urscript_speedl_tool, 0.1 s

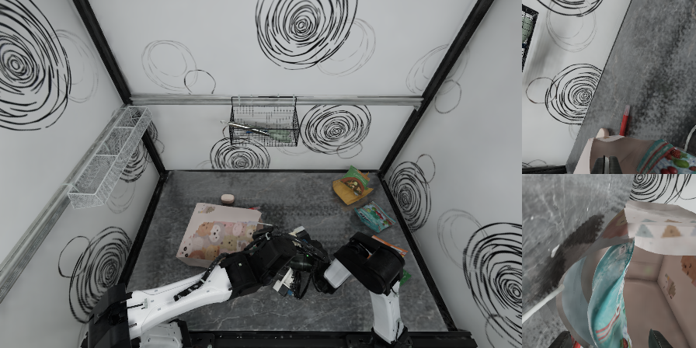R 31 830 339, -95 22 24, -26 -95 -16, 53. L 44 639 349, 21 43 88, 39 79 -47, 4. Camera 892, 0 74 67, 100 -1 0

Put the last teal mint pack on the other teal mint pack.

speedl(in_tool([0.000, 0.006, 0.037, 0.00, 0.00, 0.00]), a=5) # right
rq_move(112) # right
speedl(in_tool([0.000, 0.000, 0.000, 0.00, 0.00, 0.00]), a=5) # left
rq_move(255) # left
